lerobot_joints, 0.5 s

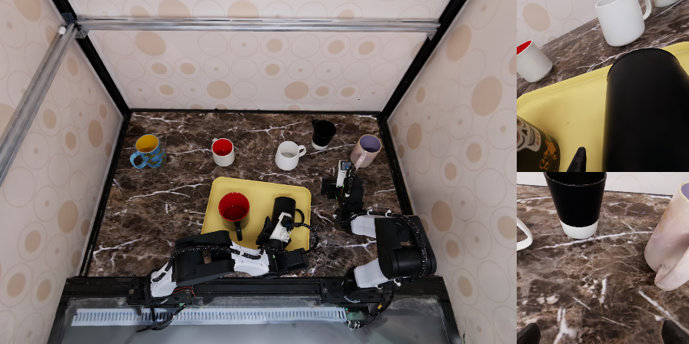R joints 4 89 23 38 8 -2, 382 -301 78, 88 -7 -47, -3 -100 9, 93. L joints -80 121 62 -6 -69 -39, 222 -52 54, 95 1 -32, -12 -92 -38, 27. Camera -105 20 997, 48 -2 -87, -1 -100 2
{"right_j1.pos": 4.2, "right_j2.pos": 89.1, "right_j3.pos": 22.7, "right_j4.pos": 38.4, "right_j5.pos": 8.0, "right_j6.pos": -1.8, "right_grip.pos": 100, "left_j1.pos": -80.0, "left_j2.pos": 120.7, "left_j3.pos": 61.7, "left_j4.pos": -5.6, "left_j5.pos": -69.1, "left_j6.pos": -39.0, "left_grip.pos": 29}

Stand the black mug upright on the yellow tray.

{"right_j1.pos": 4.2, "right_j2.pos": 89.1, "right_j3.pos": 22.7, "right_j4.pos": 38.4, "right_j5.pos": 8.0, "right_j6.pos": -1.8, "right_grip.pos": 100, "left_j1.pos": -79.9, "left_j2.pos": 120.5, "left_j3.pos": 60.9, "left_j4.pos": -4.4, "left_j5.pos": -67.7, "left_j6.pos": -38.2, "left_grip.pos": 28}
